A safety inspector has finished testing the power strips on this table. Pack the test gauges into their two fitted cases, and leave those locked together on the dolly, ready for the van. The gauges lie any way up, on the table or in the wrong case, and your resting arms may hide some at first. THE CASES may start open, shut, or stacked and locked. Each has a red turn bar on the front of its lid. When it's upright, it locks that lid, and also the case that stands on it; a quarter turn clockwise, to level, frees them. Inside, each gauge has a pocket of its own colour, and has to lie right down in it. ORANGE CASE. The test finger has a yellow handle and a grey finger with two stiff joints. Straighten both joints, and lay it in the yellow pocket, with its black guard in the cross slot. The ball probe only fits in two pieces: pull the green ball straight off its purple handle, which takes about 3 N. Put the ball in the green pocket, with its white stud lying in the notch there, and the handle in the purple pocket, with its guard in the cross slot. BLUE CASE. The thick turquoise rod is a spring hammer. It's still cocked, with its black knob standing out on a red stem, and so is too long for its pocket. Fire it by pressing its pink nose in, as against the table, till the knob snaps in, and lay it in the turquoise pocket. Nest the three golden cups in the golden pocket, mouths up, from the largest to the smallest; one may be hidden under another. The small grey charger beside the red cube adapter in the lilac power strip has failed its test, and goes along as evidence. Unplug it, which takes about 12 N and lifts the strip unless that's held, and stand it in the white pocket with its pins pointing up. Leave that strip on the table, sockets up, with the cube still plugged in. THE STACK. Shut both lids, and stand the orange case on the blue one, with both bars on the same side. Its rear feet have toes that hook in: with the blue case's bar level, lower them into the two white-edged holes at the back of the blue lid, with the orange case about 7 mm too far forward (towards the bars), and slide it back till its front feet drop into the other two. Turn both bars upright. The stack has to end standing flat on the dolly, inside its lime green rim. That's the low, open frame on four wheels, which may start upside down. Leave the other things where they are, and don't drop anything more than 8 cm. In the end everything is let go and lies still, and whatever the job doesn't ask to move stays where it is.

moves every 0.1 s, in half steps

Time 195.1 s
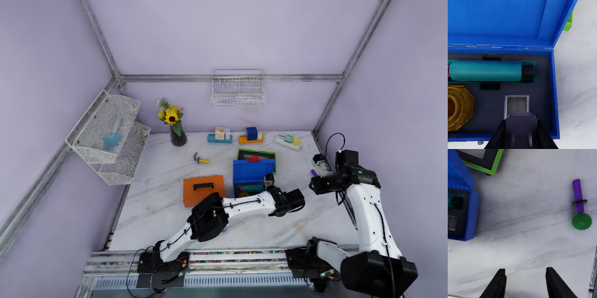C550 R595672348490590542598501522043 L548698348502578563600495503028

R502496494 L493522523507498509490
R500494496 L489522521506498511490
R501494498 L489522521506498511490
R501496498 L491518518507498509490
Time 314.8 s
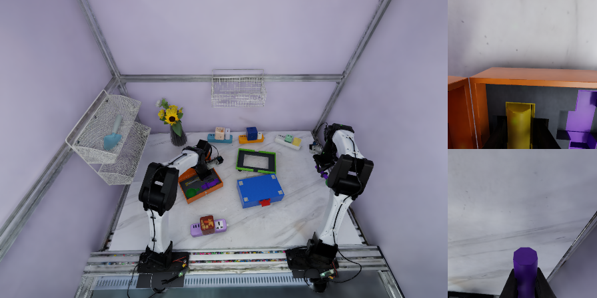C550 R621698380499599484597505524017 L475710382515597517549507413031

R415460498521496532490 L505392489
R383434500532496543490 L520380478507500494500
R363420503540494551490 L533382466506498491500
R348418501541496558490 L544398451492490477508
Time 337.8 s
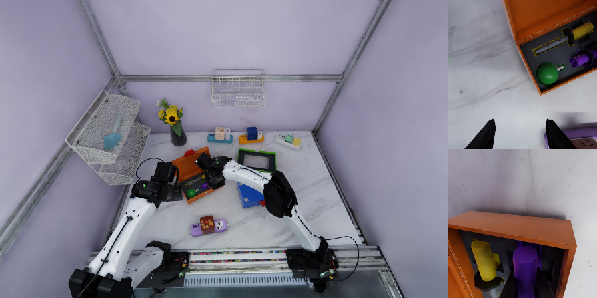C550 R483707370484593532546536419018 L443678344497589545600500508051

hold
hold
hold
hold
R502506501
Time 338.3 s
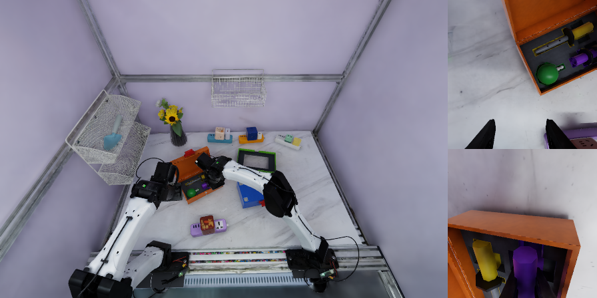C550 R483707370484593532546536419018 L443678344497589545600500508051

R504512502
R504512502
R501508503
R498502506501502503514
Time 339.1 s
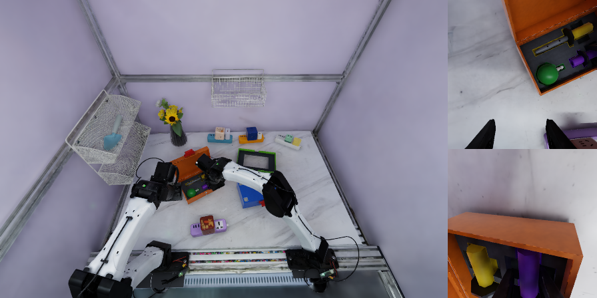C550 R483709370484593532545536419027 L443678344497589546600500508051

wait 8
R506472491
R510442487
R507442488
R522418489
R538402487504500506500
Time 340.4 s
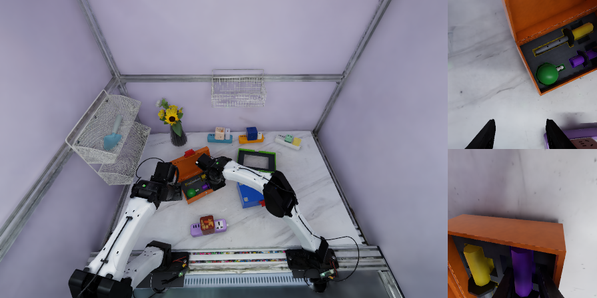C550 R485707368486594530546533418027 L443678344497589546600500508051

R539398488504498506500
R555398488504498506500
R566412492504498506500
R580424489
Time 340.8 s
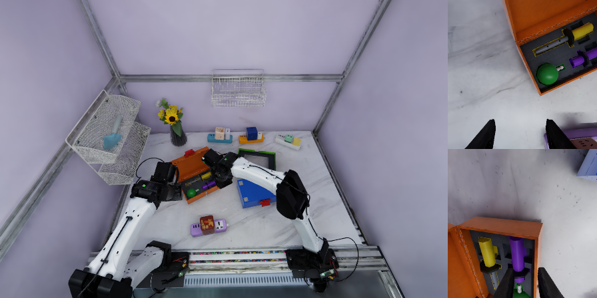C550 R494697366487594531545533417027 L443678344497589546600500508051

R584428491504496506500 L506486522500494500500
R582430490506494507500 L514474545502488501500
R580434489506494507500 L519466564502482501500
R577444490505494509508 L518470568502480501500
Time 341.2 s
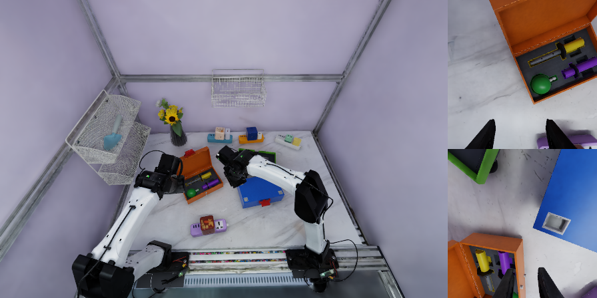C550 R509692364488595529545531416028 L446673351495588546599499512051

R577454492507492509508 L515472564502476501500
R579462491507492509505 L513472564502476501500
R551464497507492509500 L507484542499482502500
R548462498509492510506 L507486542498480504500
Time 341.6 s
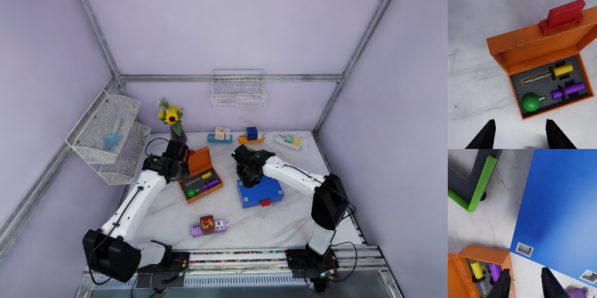C550 R522690362488595529545531416035 L449668361492587548598498521051

R553466498509490510506 L509486542497480503500
R573470491508492507500 L515480558498478504500
R553466498510492508500 L507490542498482504500
R550464499511492509506 L507496542496480505506
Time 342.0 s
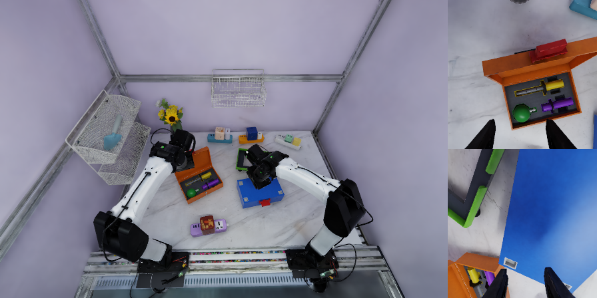C550 R534689360488595529545531416041 L452663370488587548596497529052

R555470497510490508506 L509498547496478505506
R572474488508490507500 L516496567496476505500
R555472497508492507500 L511506548496480505500
R552470495510490508506 L509510547496478505506
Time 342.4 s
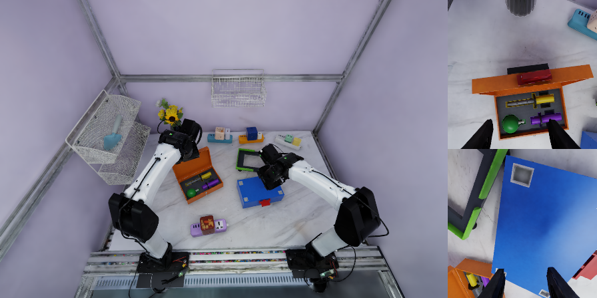C550 R545689359487595529544532416046 L455661380483586548592497538057

R557474493509488506506 L509510551496476505506
R573478486507488505500 L516504571498472506500
R555476492509490506500 L511514552496478505500
R552476489509488506505 L501522520493486506500
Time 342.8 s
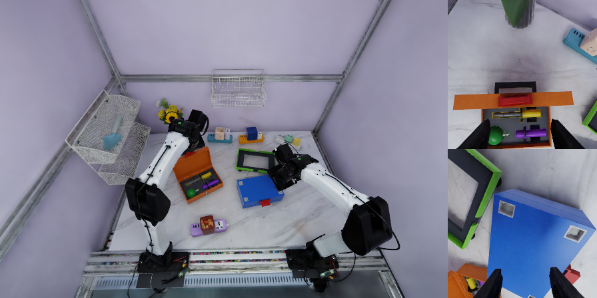C550 R556688358486594530544533417051 L458659390479585548588495547061

R558480485507488505505 L490522492491492507500
R574482483505488504500 L490514492493494508500
R557478488507490503500 L493514495495496507500
R553480487507486503500 L494514498495498507500
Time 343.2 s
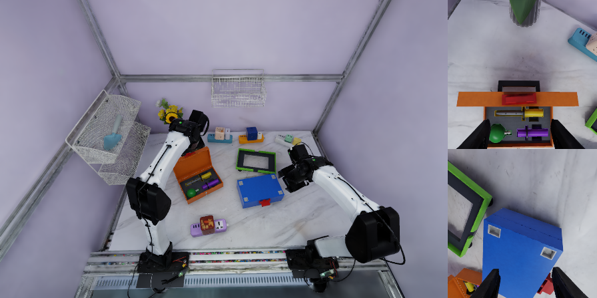C550 R568687357485594530544533417055 L457659389477586546587497549061

R556482484506486502500 L498516499496500505500
R568484482506488502500 L498516499494500504500
R554482485506488502500 L501514498
R538482485507484503500 L501510498
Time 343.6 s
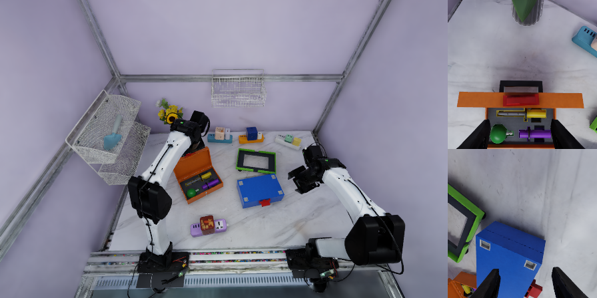C550 R579687355485595529544533416055 L457661389475586544587500550061

R532482489507484503500
R532482489507488503500
R528482490508490501500
R519482490508488501500
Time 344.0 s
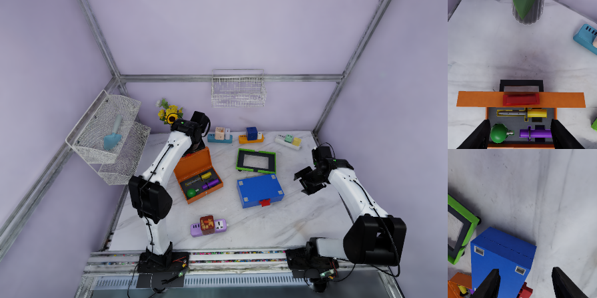C550 R585687354485595528546532417055 L457662389475587543587500550061

R514482493508490501500
R513482495508490501500
R512482496508492501500
R512482496507492503500
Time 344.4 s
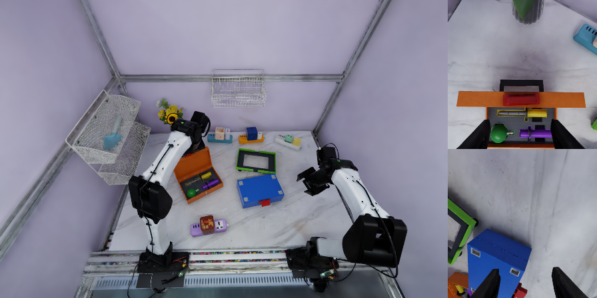C550 R588687353484595528547532418055 L457662389475587543587501550061

R512482496509494504500
R507482499510494502500
R500482500510494502500
R495482502508494501500
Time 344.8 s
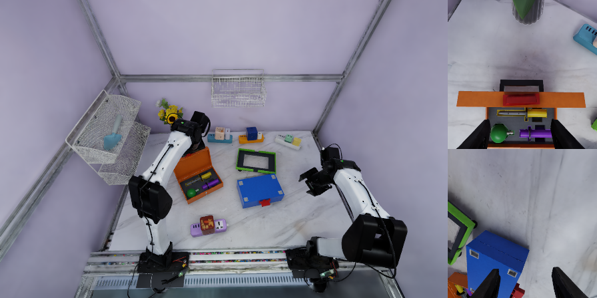C550 R590687353484595528547532418055 L457662389475587543587501550061

R493482501508494501500
R496482500508494501500
R495482502508494501500
R495482502508496501500
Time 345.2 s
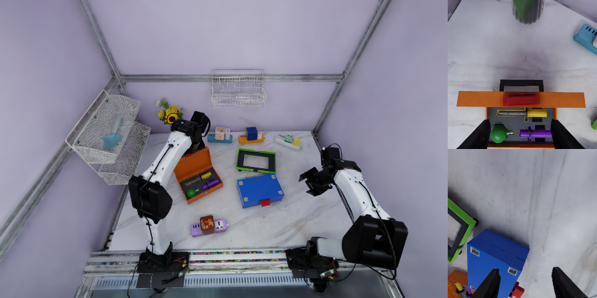C550 R590686353483594529549534420055 L457662389475587543587501550062

R497486501506498502500
R499492502
R501496503
R501496503
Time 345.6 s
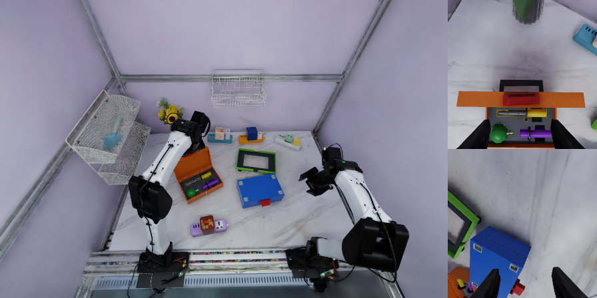C550 R589685352482593530549535421055 L457661389475586543587500550062

R501498503
R501498503
R501498503
R501498503
R501498503
R501498503
R501498503
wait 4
L495516507500500500494
L491528511501500498494
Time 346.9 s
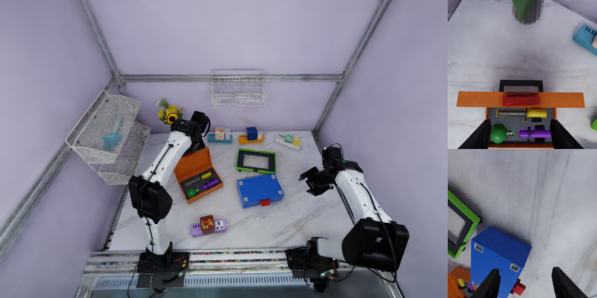C550 R589685353482593531549536421055 L457662390475586544587500550058

L490538515
L491538511
L490526515
L491520516
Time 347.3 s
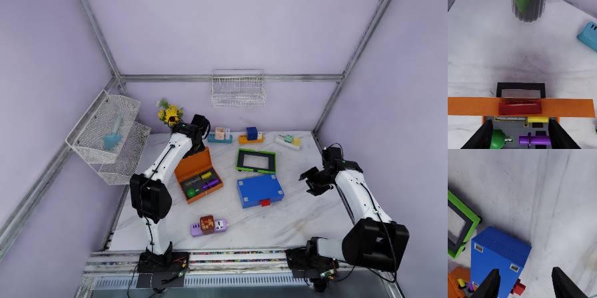C550 R589685353482593531549536421055 L457667391475587543586500550057

L490520513
L491524511
L492526510
L492524510
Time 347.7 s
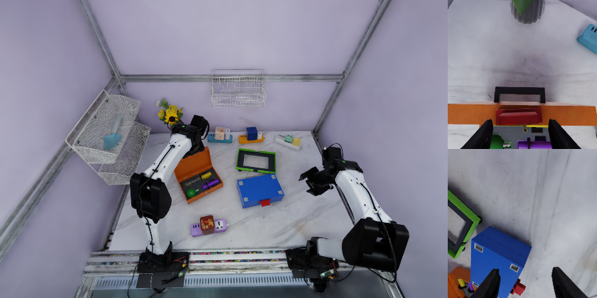C550 R589685353482593531549536421055 L456669393475586544586500550057

L493522508
L493518506
L494516504
L495516502
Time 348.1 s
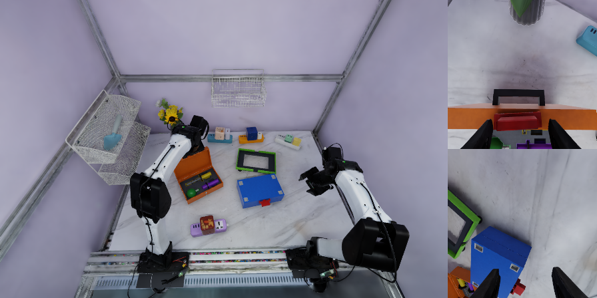C550 R589685353482593531549536421055 L456669393475586545587499550057

L494516500
L494516500
L494512500
L497504501
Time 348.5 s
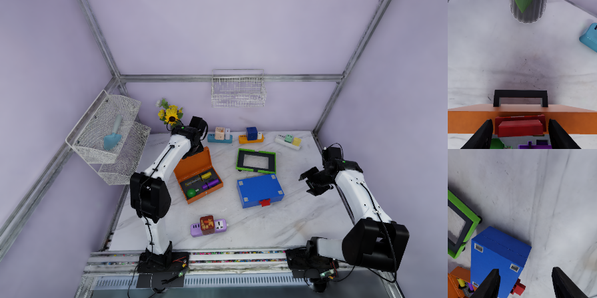C550 R589685353482593531549536421055 L455671393475587544587499550057

hold
hold
hold
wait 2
L501500498499500502495
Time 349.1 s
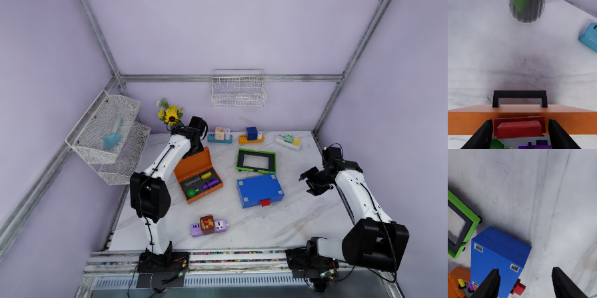C550 R589685353482593531549536421055 L455671394476587544587499549056

L501500498500500500495
L501500498500500500495
L501500498502500501495
L500498500502500501495
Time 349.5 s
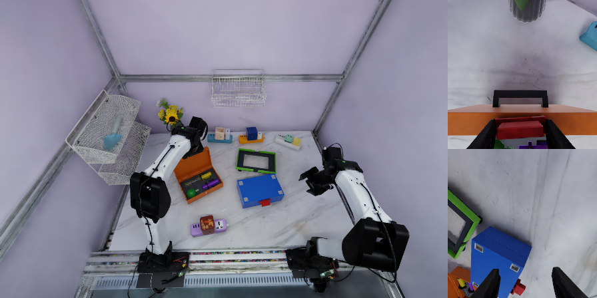C550 R589685353482593531549536421055 L455672393476587544587500549049

L500496500502500501495
L500494500502500501495
L500494500502500501495
L500494500502500501495
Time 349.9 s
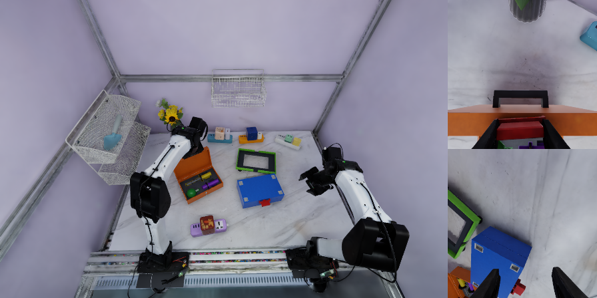C550 R589685353482593531549536421055 L455672393476587544587500549042

L500494500502500501495
L500494500502500501495
L500496500502500501495
L500494500502500501495
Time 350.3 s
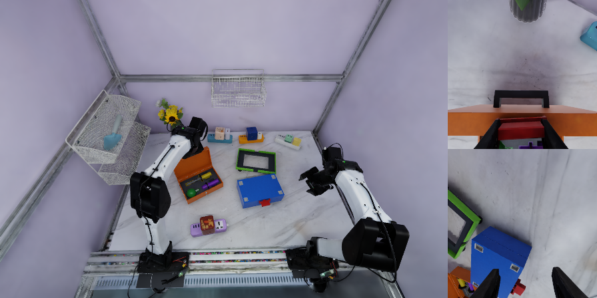C550 R589685353482593531549536421055 L455672393475587544587500549040

L500496500502500501495
L500496500502500501509
L514492476
L529490449
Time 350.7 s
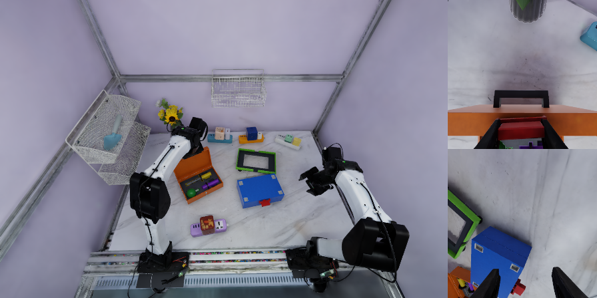C550 R589685353482593531549536421055 L455672392475586544587500549040

L527490450
L534496443
L533506440
L536518428496494498500
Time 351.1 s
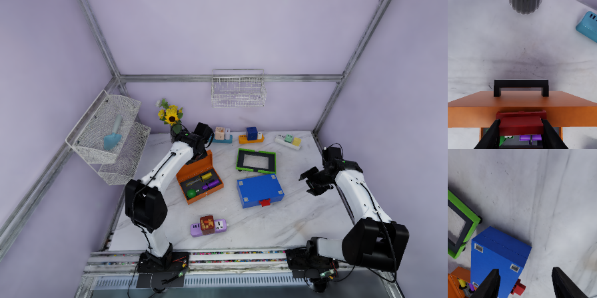C550 R589685353482593531549536421055 L461670383475585546588500547040

L543524420494496498500
L542536422494494498500
L540544423494494498500
L538556427494494498500
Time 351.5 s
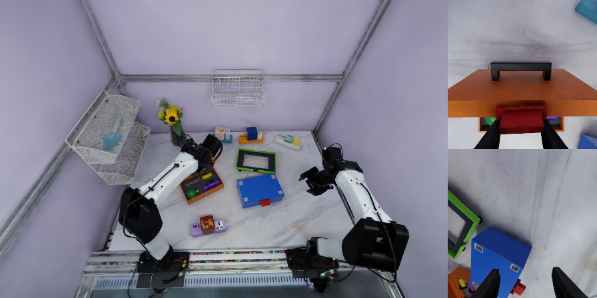C550 R589685353482593531549536421055 L467673371476585547589500546040

L536564433494492498500
L533574440494492498500
L529580445494492500500
L526588452494492500500
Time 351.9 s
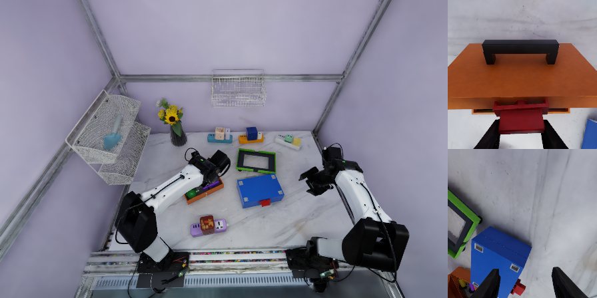C550 R589685353482593531549536421055 L473682360476586546589500546041

L523592460494492500500
L515566478496492498500
L510562487498492499500
L508562490500492500500
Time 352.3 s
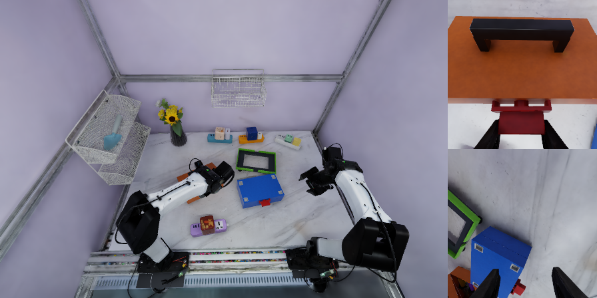C550 R589685353482593531549536421055 L476690356477586545588499547041

L510568487
L506554491
L504550495497496503500
L502550496496496505500
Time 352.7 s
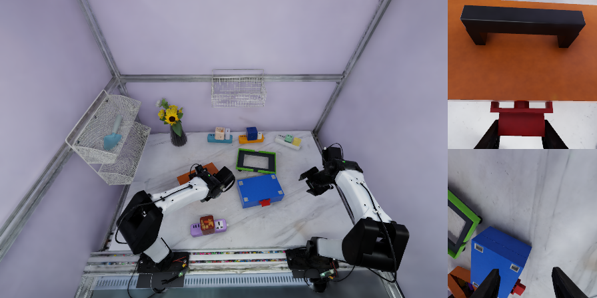C550 R589685353482593531549536421055 L476695354478586546588497548040

L502554494493498506500
L500546496493498506500
L499544497493498506500
L497542497495498507500
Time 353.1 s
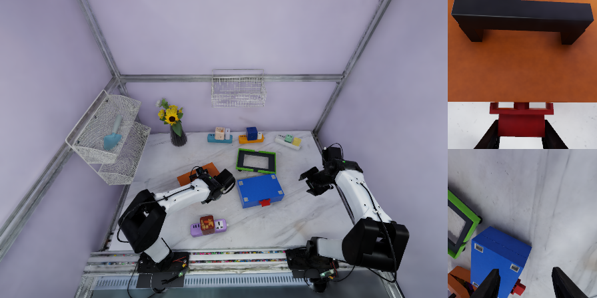C550 R589685353482593531549536421055 L477698354478586546588496548040

L498546495493498506500
L498548495493498506500
L498544495493498506500
L498538495493498506500
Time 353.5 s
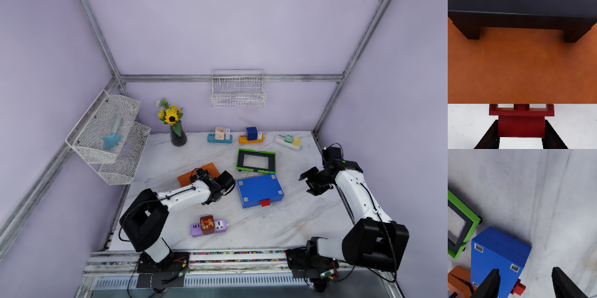C550 R589685353482593531549536421055 L477701354478586547588496548040

L496532494493498506500
L496530494493498508500
L496530494493498508500
L496524494493498506500
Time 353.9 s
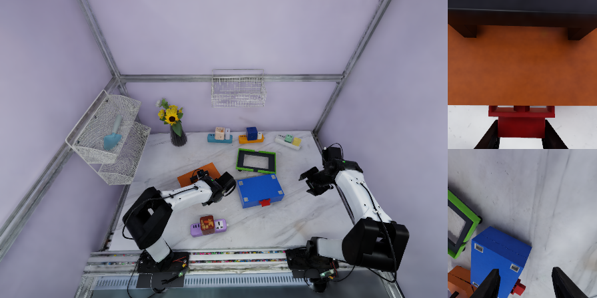C550 R589685353482593531549536421055 L477704354477586545587498549040

L495512496
L496504498
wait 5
L499502497499500502506
hold
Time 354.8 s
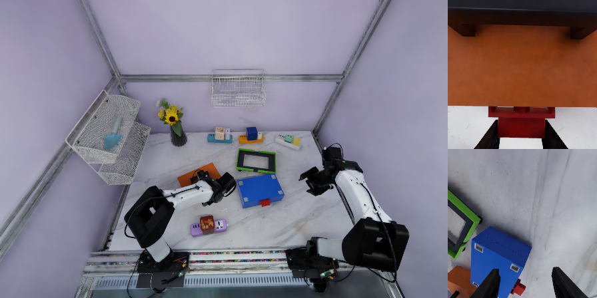C550 R589685353482593531549536421055 L477705354476586545587499549040

L499502497502500496500
L498502499505498493500
L500500500510498480500
L503500499514500471500
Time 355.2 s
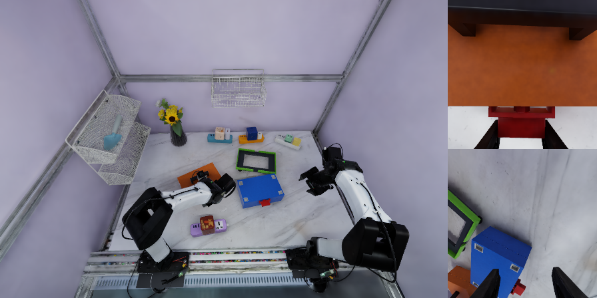C550 R589685353482593531549536421055 L477705354479585548587494549040

L504500500517500464500
L504500500516500461500
L506500500514502460500
L506498500514502460500
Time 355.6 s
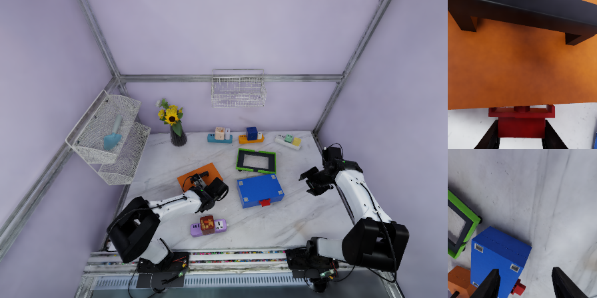C550 R589685353482593531549536421055 L478705354494582558584472547040

L506498500514504460500
L506498500516504461500
L506498500515504463500
L506498500514504465500
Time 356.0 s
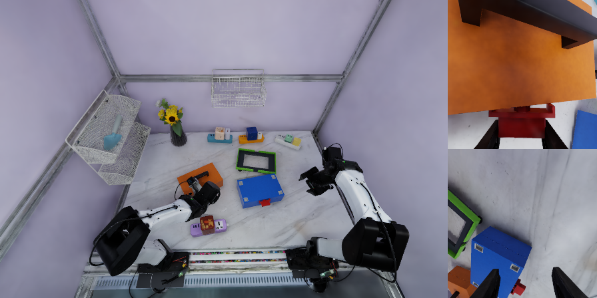C550 R589685353482593531549536421055 L478705354509575565577453543040

L504498500508504475500
L504498500504504484500
L503500499499504491514
L502502496498504495508
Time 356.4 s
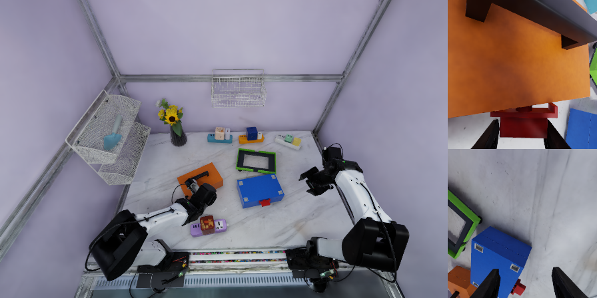C550 R589685353482593531549536421055 L478705354514573567573447542047

L503498497500504496500
L506492500502504494500
L504492502
L504492502
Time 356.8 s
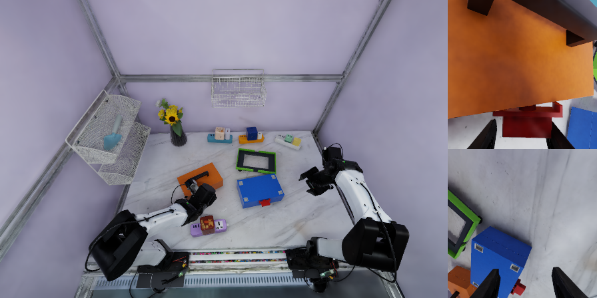C550 R589685353482593531549536421055 L478706354516573566573446542049

L502492501
L501492503
L501492503
L502494505
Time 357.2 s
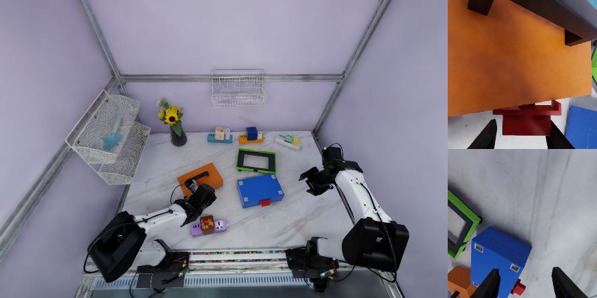C550 R589685353482593531549536421055 L478705353517573566573445541049

L503496503
L503496503
L501496503497500507500
L501496503492500514500
L501496503488500525500
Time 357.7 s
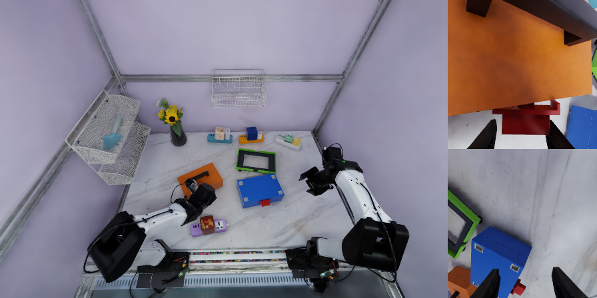C550 R589685353482593531549536421055 L478705354515574565574448542049

L499498502482498534500
L494504498479498541500
L490508492477498545500
L489506491484500534500
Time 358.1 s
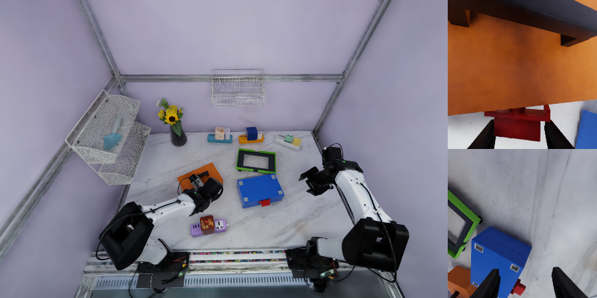C550 R589685353482593531549536421055 L479704355503581558581464546049

L488504493490500524500
L490502494496498516500
L493502495497498512500
L498500499499500508500
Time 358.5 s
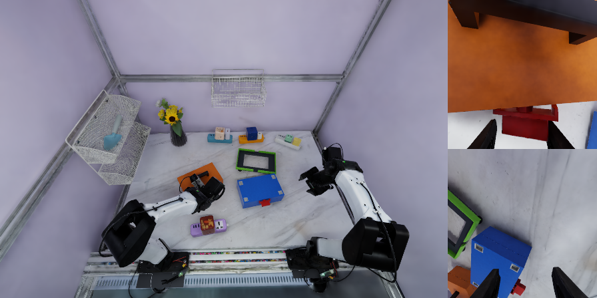C550 R589685353482593531549536421055 L477705354498583556583470547049

L500498500500500506500
hold
hold
hold
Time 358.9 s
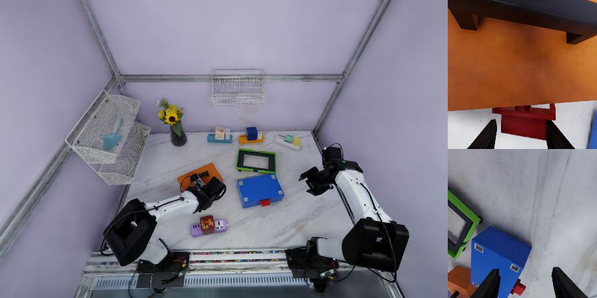C550 R589685353482593531549536421055 L477704354496583556584472547049

hold
L500500500494498510500
L500500500487500521500
L498500499483500530500
